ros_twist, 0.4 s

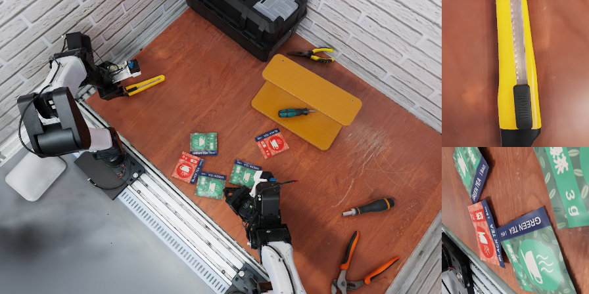R 146 -36 62, 3 78 -63, -4 -63 -78, 0. L 177 454 59, 36 -3 -93, -45 -88 -15, 48. Camera 32 -116 957, 22 20 -96, 66 -75 0

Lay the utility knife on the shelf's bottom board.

right_twist: {linear: {x: 0.000, y: 0.000, z: 0.000}, angular: {x: 0.00, y: 0.00, z: 0.00}}
right_gripper: {position: 0.000}
left_twist: {linear: {x: 0.012, y: 0.005, z: -0.073}, angular: {x: -0.01, y: 0.00, z: -0.02}}
left_gripper: {position: 0.049}
